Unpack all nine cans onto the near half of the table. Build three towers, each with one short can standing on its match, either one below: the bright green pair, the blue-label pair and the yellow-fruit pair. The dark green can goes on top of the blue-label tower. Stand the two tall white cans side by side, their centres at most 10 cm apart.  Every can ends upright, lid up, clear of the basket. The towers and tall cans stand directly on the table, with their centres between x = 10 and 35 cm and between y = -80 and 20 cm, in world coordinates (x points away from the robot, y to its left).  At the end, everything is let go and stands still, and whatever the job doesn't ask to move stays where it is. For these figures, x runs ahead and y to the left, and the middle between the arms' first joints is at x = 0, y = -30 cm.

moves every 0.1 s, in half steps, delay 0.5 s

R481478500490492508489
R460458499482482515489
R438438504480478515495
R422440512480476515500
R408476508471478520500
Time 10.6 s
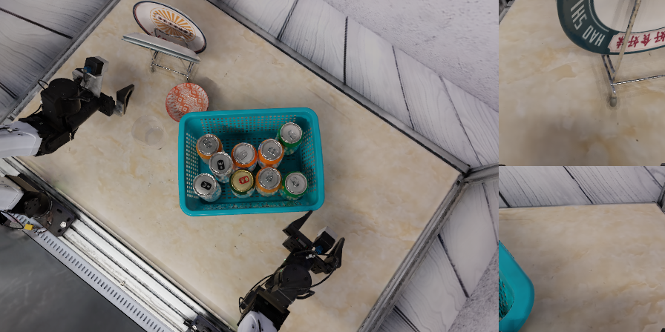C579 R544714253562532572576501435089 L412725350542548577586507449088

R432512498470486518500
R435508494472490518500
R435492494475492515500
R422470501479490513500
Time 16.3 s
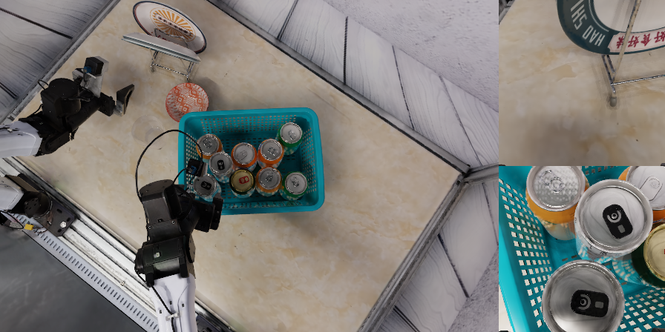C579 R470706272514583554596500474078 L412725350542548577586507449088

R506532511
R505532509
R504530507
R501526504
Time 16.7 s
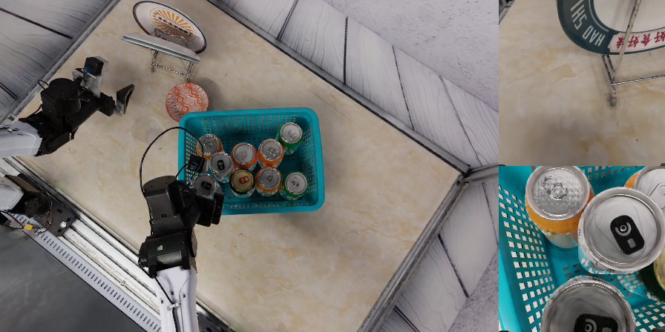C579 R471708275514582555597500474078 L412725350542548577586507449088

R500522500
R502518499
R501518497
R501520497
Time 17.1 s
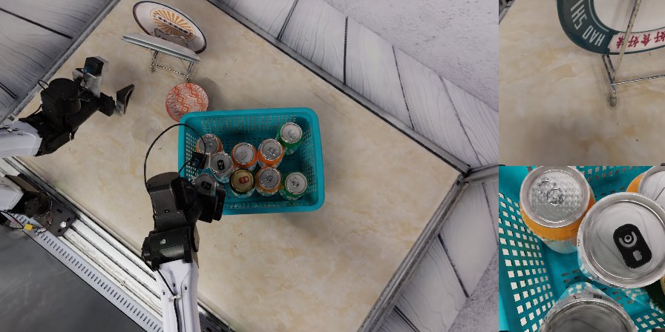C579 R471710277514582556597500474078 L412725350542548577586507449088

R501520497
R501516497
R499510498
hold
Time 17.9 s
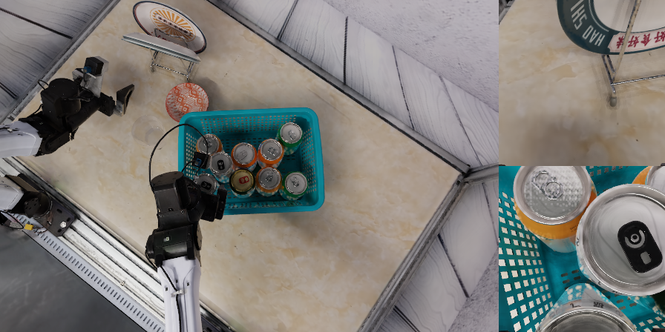C579 R471713277513583555597501476078 L412725350542548577586507449088

R502498499500502500464
R502498499500502500464
R500498500500502500481
R500500500500500500485
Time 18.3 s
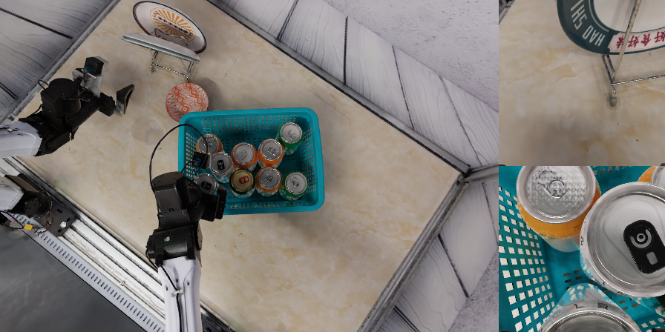C579 R471713277512583555597501477078 L412725350542548577586507449088

R500498500500500500485
R500498500500500500485
R499464504504500501490
R499428509506498500490
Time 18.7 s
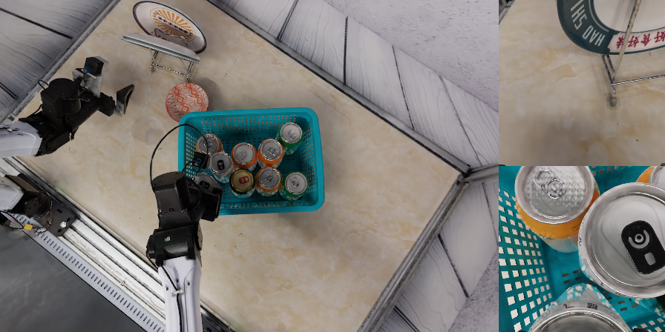C579 R471713277512583555597501476058 L412725350542548577586507449088

R494386506506496500490
R489344512511492501490
R482322508513490502490
R478322499511488501490
R466344492506486500490
R451368493504484499490
R432412506504482499490
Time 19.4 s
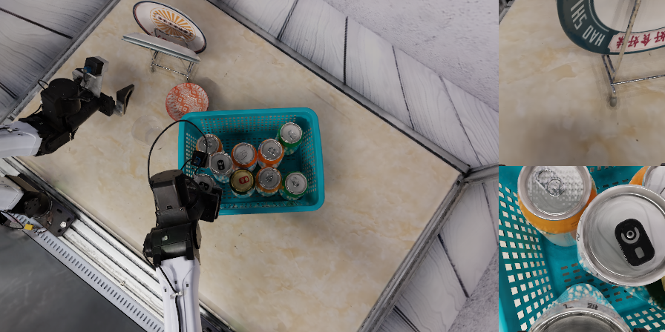C579 R471705277512584552597500477058 L412725350542548577586507449088

R423444515502482499490
R428460518504484499490
R423464522506486500490
R419462523511486503490
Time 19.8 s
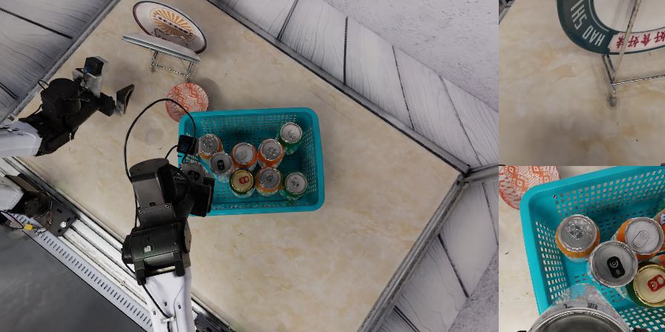C579 R467680278508582557598503482058 L412725350542548577586507449088

R415460524512486504490
R415470522511488503490
R414478520509490503490
R417486515507490502490
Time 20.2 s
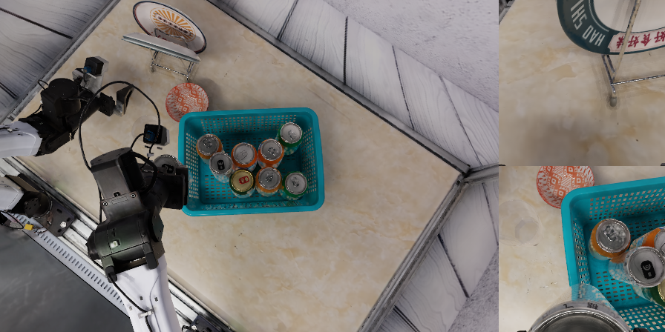C579 R455677280504584554600501492058 L412725350542548577586507449088

R420494518512492504490
R423498522517492507490
R434494522520494508490
R441510524522494508490
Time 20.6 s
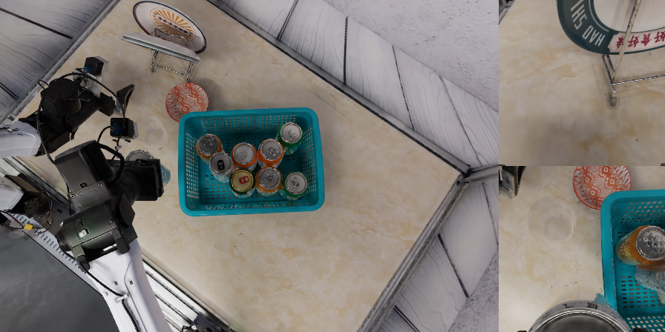C579 R441678282498585552600501502058 L412725350542548577586507449088

R445528525520494508490
R446540522520494508490
R448534522522492509490
R445524525525490513490
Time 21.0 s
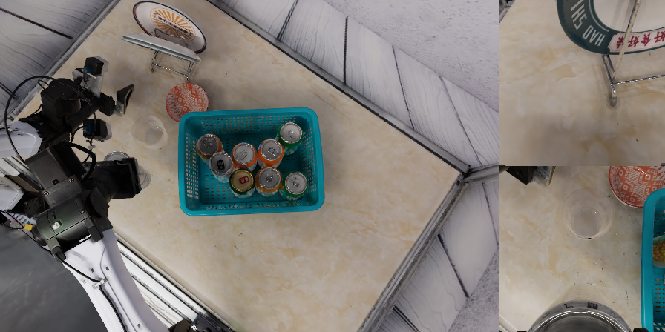C579 R429684282495586550600501509058 L412725350542548577586507449088

R446516527528490514490
R455488528528492514490
R460480530528492514490
R464476531526492515490
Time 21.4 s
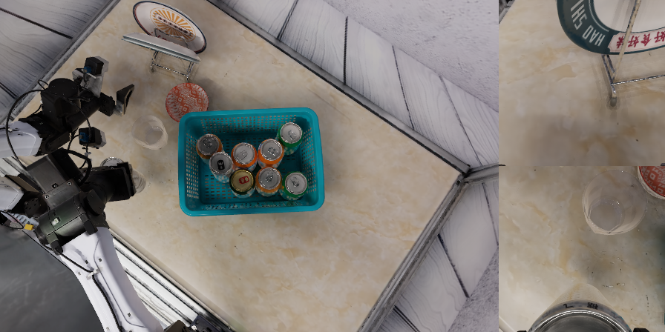C579 R423698281494588548599499514058 L412725350542548577586507449088

R469484527523492513490
R472486522521492512490
R472472522521492512490
R473466522520494510490
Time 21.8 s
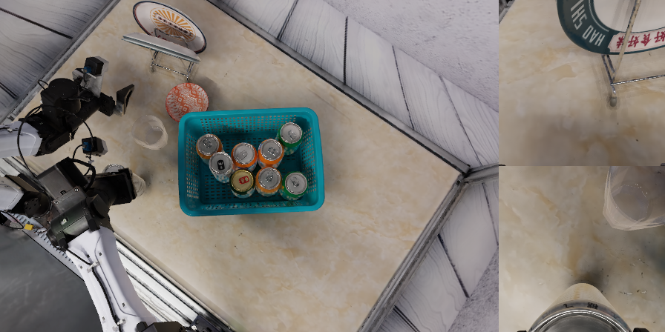C579 R420708281492587549599500517058 L412725350542548577586507449088

R477464518518496509490
R480470515515496508490
R483476512513496506490
R484480508512496504490
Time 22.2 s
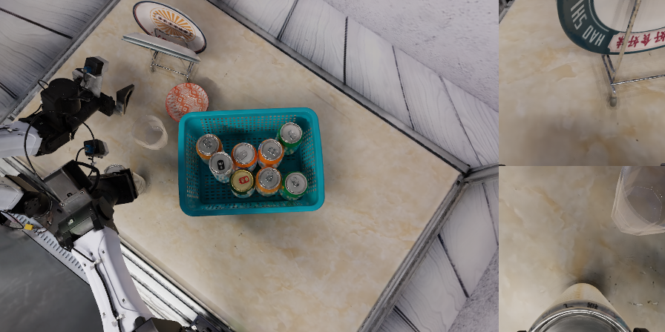C579 R419714281490586550598500519058 L412725350542548577586507449088

R487486504510496505490
R488486502508496504490
R490486501507496502490
R491486499505496503490
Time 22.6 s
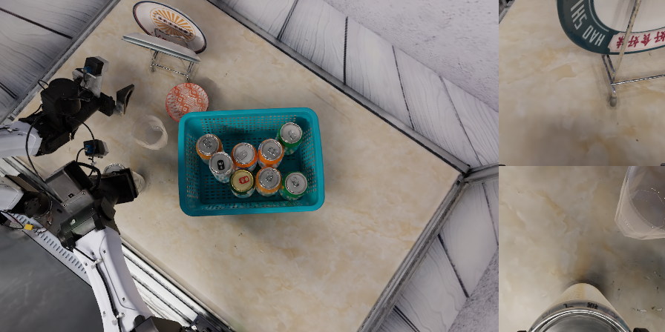C579 R418714282489585552598501519058 L412725350542548577586507449088

R491486499505496503490
R491486499505496503490
R491486499505496503490
R493486498
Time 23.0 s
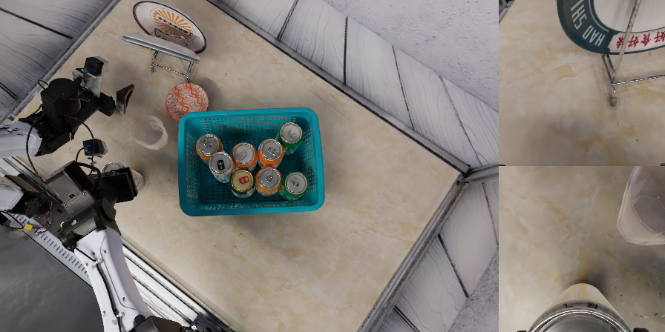C579 R418714283488584553598502519058 L412725350542548577586507449088

R493486498
R493486498
R493486498
R496488499
R496488501
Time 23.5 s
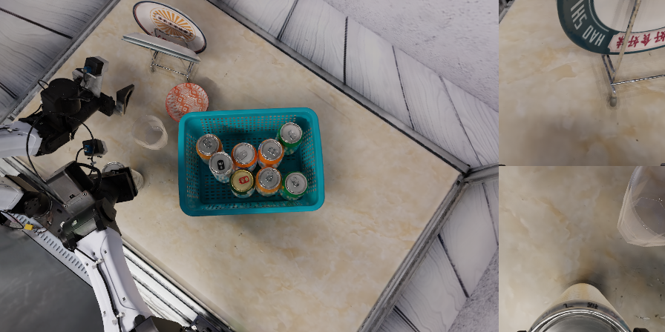C579 R417714283488583554598501520058 L412725350542548577586507449088

R499488503
R499488503
R499488503
R501488504
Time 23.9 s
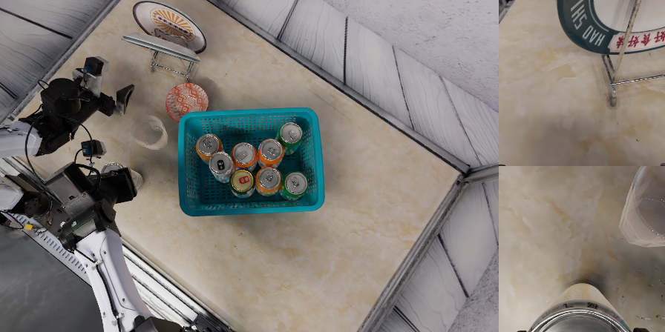C579 R417714282487583554598501521058 L412725350542548577586507449088

R501488504
R501488504
R500490506
R500492506
R499496504
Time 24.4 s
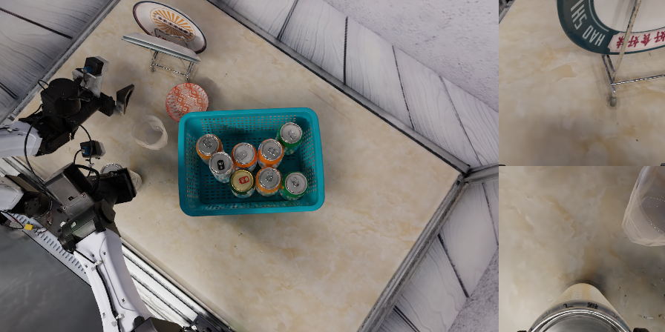C579 R416714282487583553598502522058 L412725350542548577586507449088

R500496506
R499496504
R499496504
R499496504
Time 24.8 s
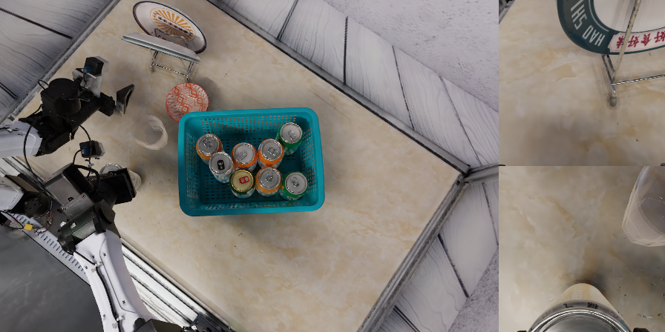C579 R417713282486583554598502522058 L412725350542548577586507449088

R499496504
R499496504
R499496504
R499496504
R499496504
R499502504
R499506504
R499506504502502499520
R501508502502500499520
R502510499499500498515
R503522491492500496500
R508536485487500494500
R507542483487498492500
R508502480485508492500
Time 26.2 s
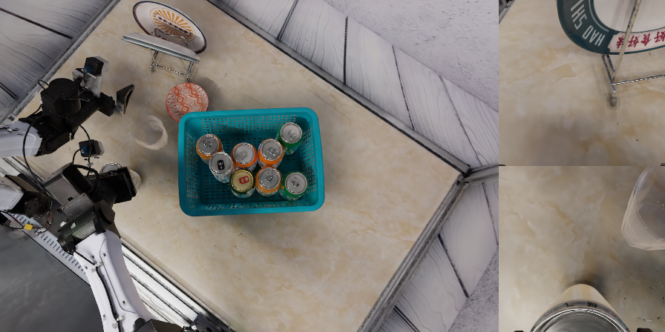C579 R416711284485580558598503521076 L412725350542548577586507449088

R510460480483516493500
R526434483482528496500
R547438482480536496500
R582490475472540491500
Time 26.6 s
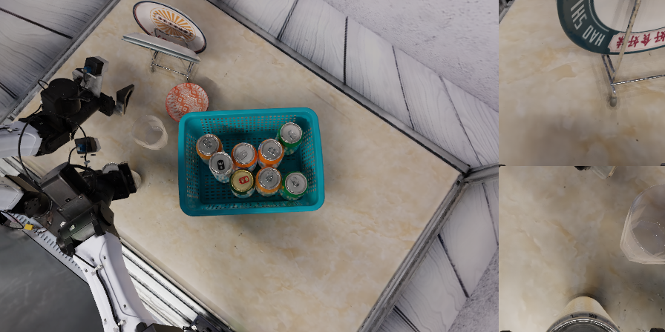C579 R416708285484578560598504521076 L412725350542548577586507449088

R604528469464542487500
R605544473466538486500
R609538478472538491500
R603532480475536494500
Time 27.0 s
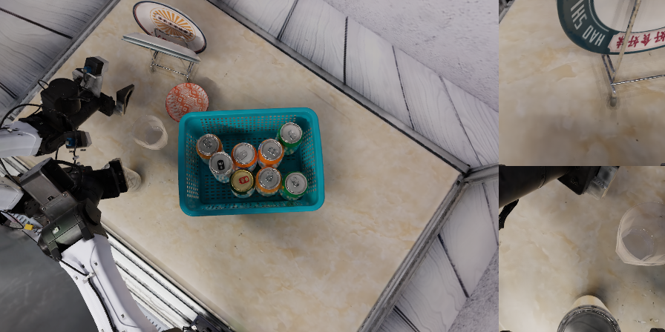C579 R415691286487577562599508512076 L412725350542548577586507449088

R603524480478536497500
R607520479478536499500
R606518477480534498500
R605516473481534500500
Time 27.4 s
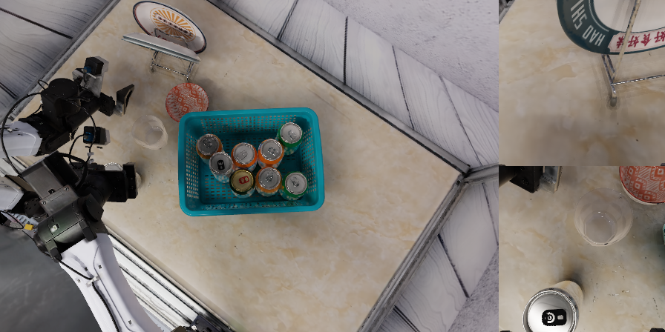C579 R429691283499584554600505493076 L412725350542548577586507449088

R575518473483524499500
R573522471482522502500
R576524470482524502500
R591526470480528503500
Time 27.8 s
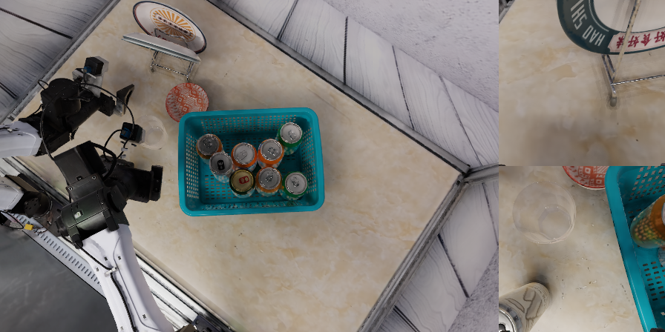C579 R444693284508588548597504475076 L412725350542548577586507449088

R573522473482524504500
R571522472483522506500
R572524470481524506500
R582524468480526509500
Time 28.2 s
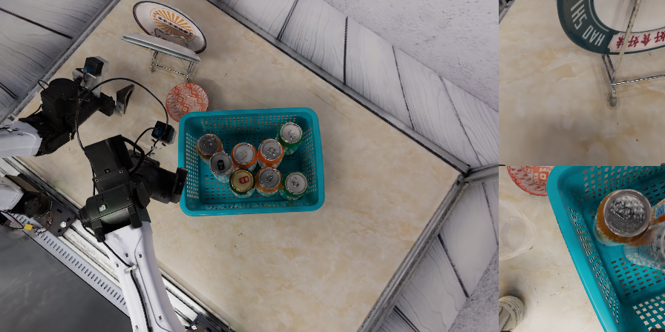C579 R455693283514589543593504462076 L412725350542548577586507449088

R566522470483522506500
R566522471484522508500
R566522471484524508500
R579524471482528510500
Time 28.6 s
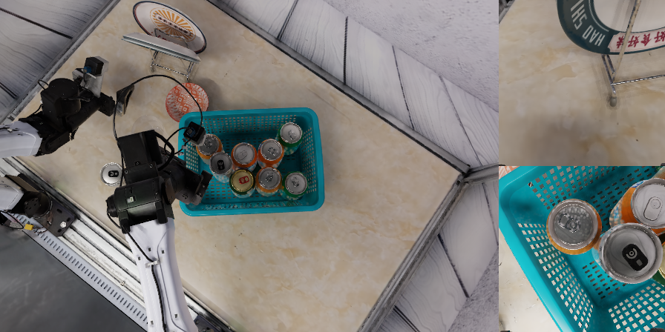C579 R468694283518591538587504450076 L412725350542548577586507449088

R565522474484522510500
R560522478484522510500
R552526480484518510500
R551528483483520512500
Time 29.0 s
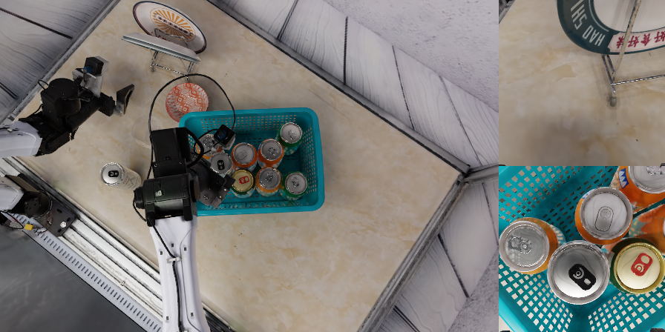C579 R480695282520592532580504440076 L412725350542548577586507449088

R551536483480518511500
R539540483480516511500
R526540483480512509500
R520536483482510510500
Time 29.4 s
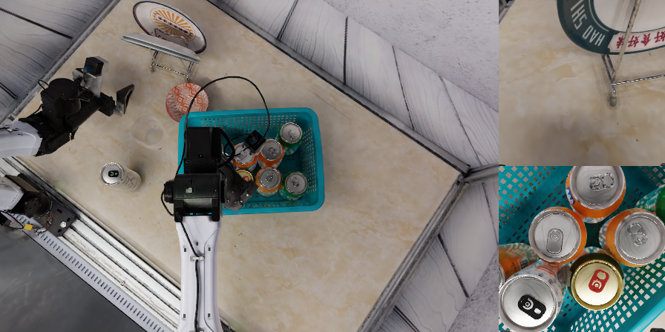C579 R491694281522593529571505430076 L412725350542548577586507449088

R518534485484508510500
R520534483484508510500
R518536485484508508500
R516536486484508508500
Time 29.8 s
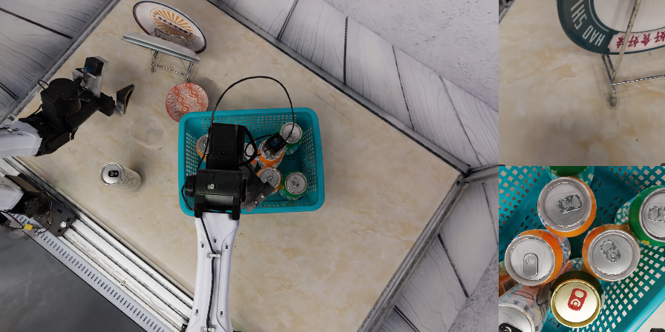C579 R499695280522594525564505424076 L412725350542548577586507449088

R515536487484508508500
R512534485484506510500
R506532487486504509500
R502532487485502507500
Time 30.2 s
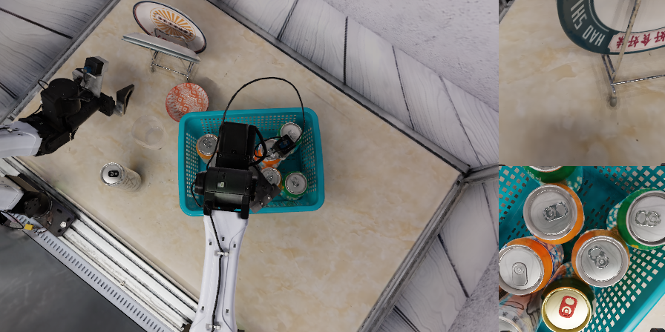C579 R503695280522595523561505421076 L412725350542548577586507449088

R498532488485502507500
R498532488485502507500
R498532488485502507500
R498530488487502506500
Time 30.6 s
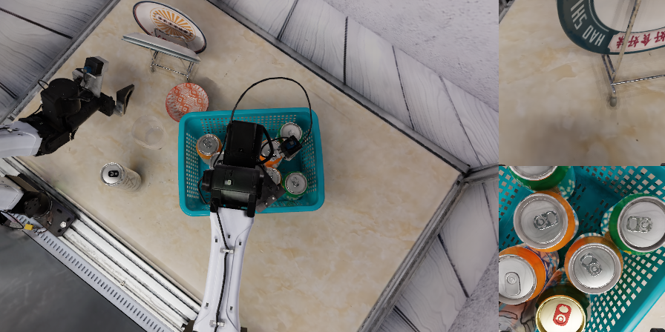C579 R505695280522595522559505420076 L412725350542548577586507449088

R499518490491502505500
R500508494
R501502496
hold
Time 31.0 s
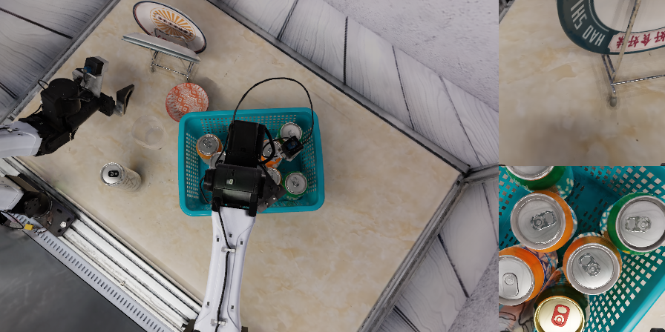C579 R505697279521596520559504419076 L412725350542548577586507449088

hold
hold
hold
R508530504
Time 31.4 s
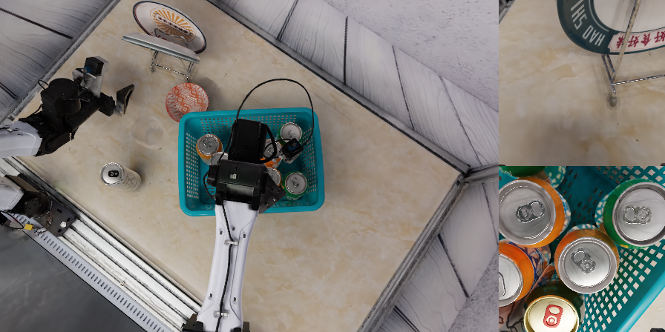C579 R505699278519597516558502419076 L412725350542548577586507449088

R517558507
R517564507
R519562513
R516552522509496497500
R513554521508494497500
R512548517506494498500
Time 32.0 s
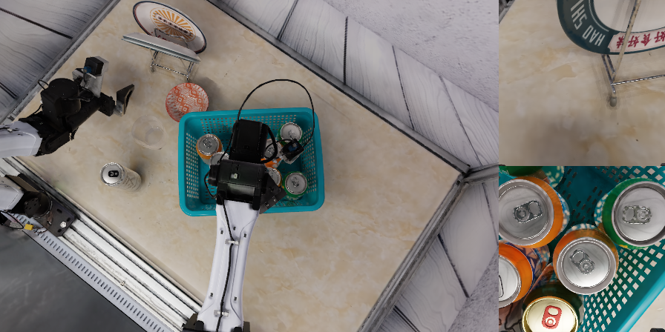C579 R506703278519597514558501418076 L412725350542548577586507449088

R510530518508494497500
R508526516506494498500
R506526513503494497500
R505526509
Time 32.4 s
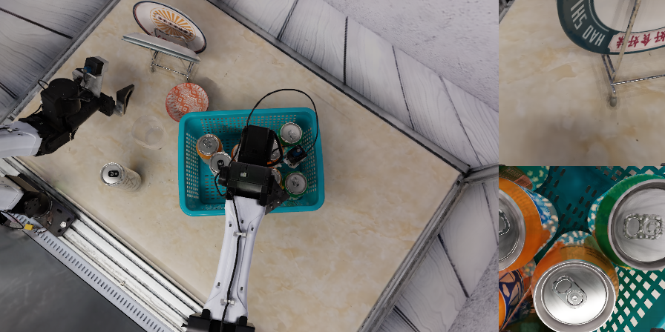C579 R508713278519597513556501417076 L412725350542548577586507449088

R504530505
R505528503
R506528504
R506526504
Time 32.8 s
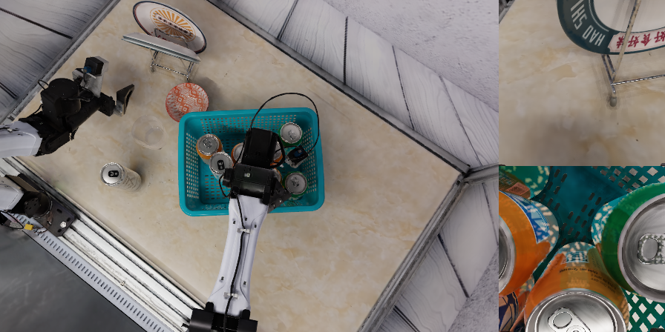C579 R510716280519597516557503418076 L412725350542548577586507449088

R505520503
R503516501
R502510499
R502510499
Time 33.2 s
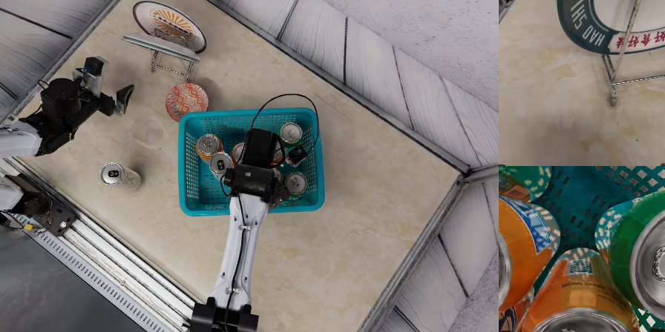C579 R510719280519597516557503418076 L412725350542548577586507449088

R501510497
R501510497
R499508498
R500504500
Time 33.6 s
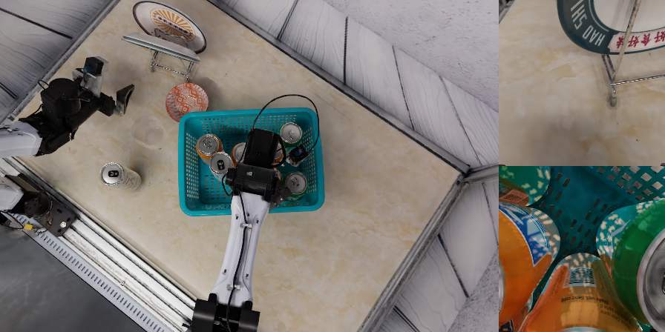C579 R511721281519597517557503418076 L412725350542548577586507449088

hold
hold
hold
hold
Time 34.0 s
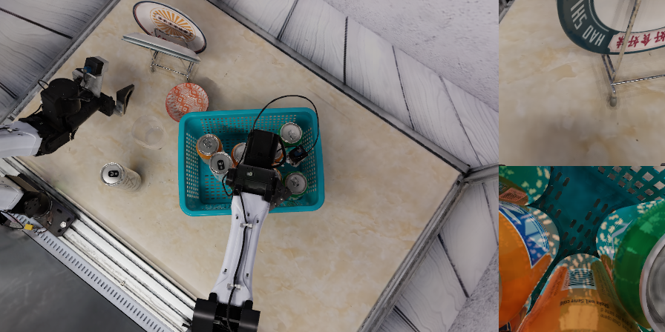C579 R511722281519597517558502419076 L412725350542548577586507449088

R499502498500502500474
R499500498500502500474
R499502496498500501485
R499502496498500501485
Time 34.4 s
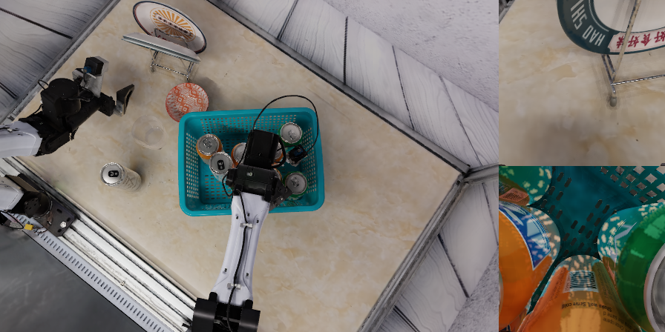C579 R511722281519597517559503419076 L412725350542548577586507449088

R499502496498502501485
R499466498500498500490
R501430497500496500490
R503384495502490499490
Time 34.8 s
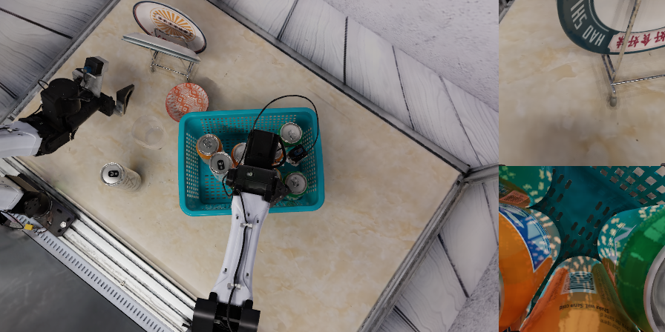C579 R511722281520596517559503419066 L412725350542548577586507449088

R502342499506486498490
R502320493510482499490
R499316477509480497490
R485348448504474499490
R475374426500470500490
R458410413498466501490
R447420410503464501490
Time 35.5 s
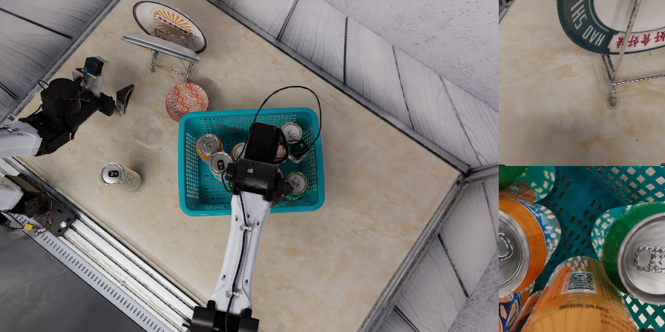C579 R511706281519597517563502422066 L412725350542548577586507449088

R439428413509464501490
R453440442511472501490
R449458456517470501490
R448476458521468499490
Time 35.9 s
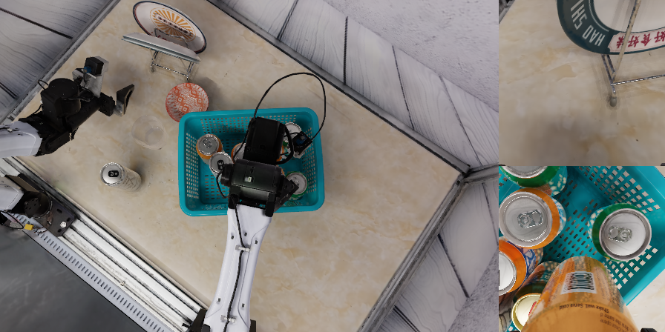C579 R509692274515598514572499430066 L412725350542548577586507449088

R444486453523466499490
R442482454527466499490
R446482463529466499490
R448492465527466499490
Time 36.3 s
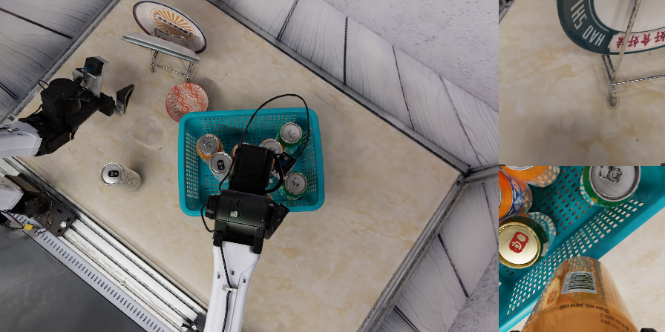C579 R502688262512598514581498441066 L412725350542548577586507449088

R458488482525474500490
R460498488525476500490
R459508491525474500490
R453522484525472500490
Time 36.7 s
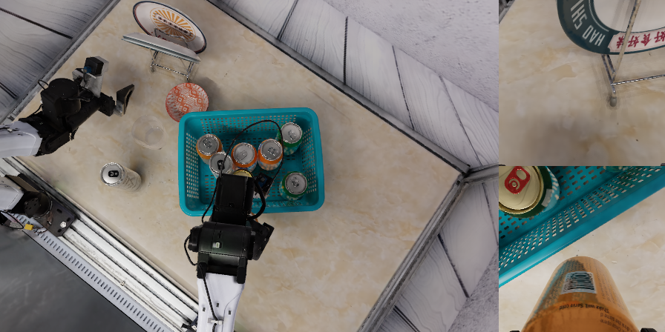C579 R493693249509599514589499454066 L412725350542548577586507449088

R461506492524478502490
R463508498527478504490
R461512503528476503490
R454526494527474504490
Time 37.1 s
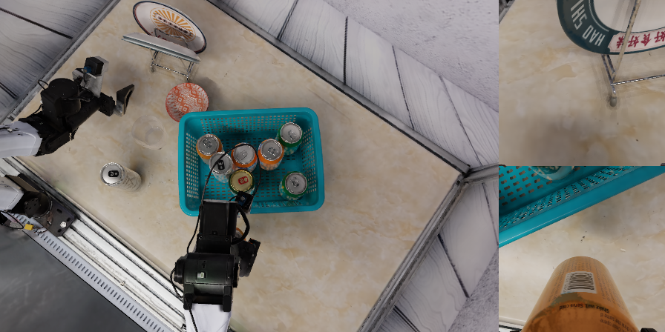C579 R487699241507598516594499466066 L412725350542548577586507449088

R460514501523478505490
R468510513525480504490
R474506523527480504490
R473508522525480504490
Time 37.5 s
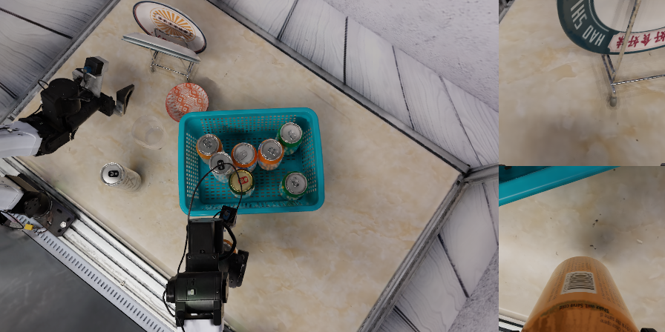C579 R482708235505598518597499477066 L412725350542548577586507449088

R476504523523482505490
R479494526523484507490
R484488527523488505490
R485484526521492506490
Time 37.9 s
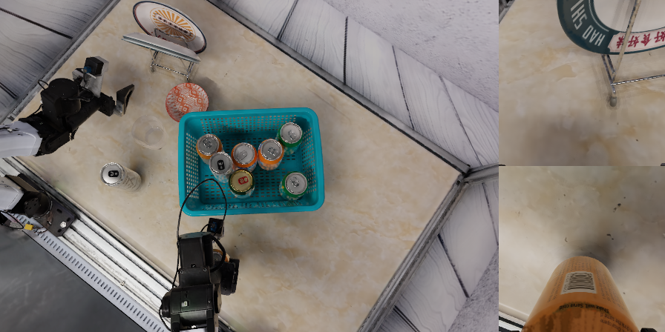C579 R477716230503598519599500487066 L412725350542548577586507449088

R487484523518494504490
R488486521516494505490
R489488518516494505490
R489490518514494504490
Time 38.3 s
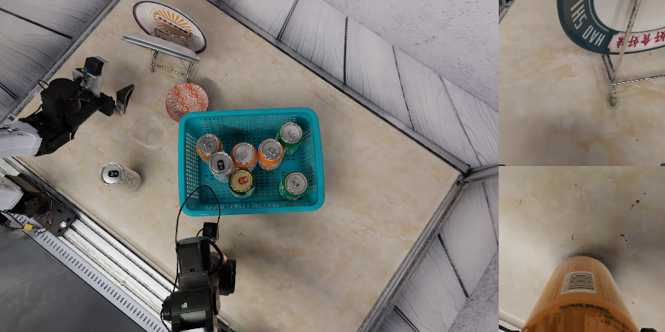C579 R476721228501598519600500493066 L412725350542548577586507449088

R489490518514496504490
R489490518512496504490
R489490518512496504490
R489490518512496504490
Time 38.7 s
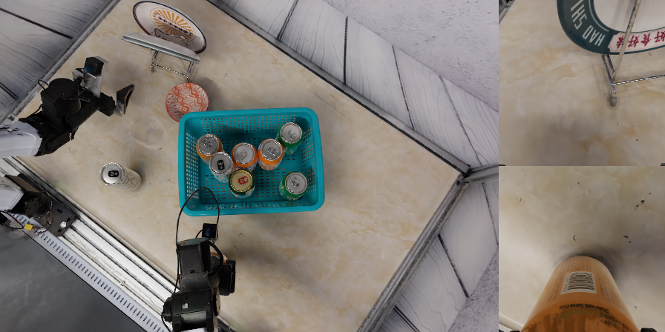C579 R476723228501598520600500494066 L412725350542548577586507449088

R489490518512496504490
R489490518512496504490
R489490518512496504490
R492490515509496503490
R494490513507498502490
R496490508
